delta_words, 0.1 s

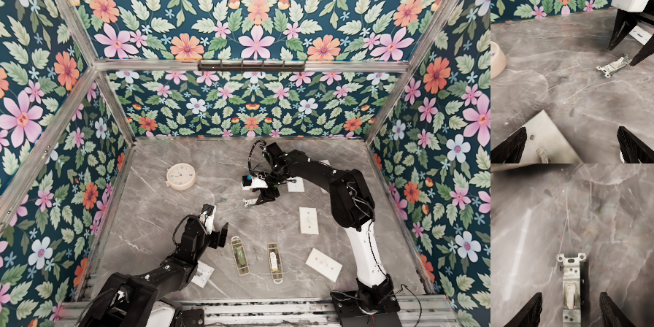R 59 867 512, -52 84 -13, -21 2 98, 57. L -97 839 391, 29 48 83, 95 -1 -32, 91. Camera 923, 1 79 61, 100 -2 0

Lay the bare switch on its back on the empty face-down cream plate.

R left 1 down 13 away 2 tipaway 0 close 1 L right 0 open 1
